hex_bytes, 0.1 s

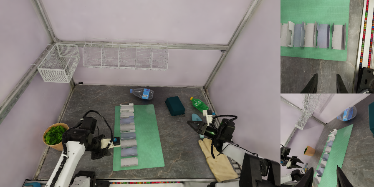R 327 704 409, -81 15 56, 41 83 38, 40. L -122 738 255, 48 87 10, 15 4 -99, 30. Camera 881, 4 75 66, 100 -6 0

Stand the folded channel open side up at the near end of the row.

8008008008008008009127E77F17EB800800800ACD
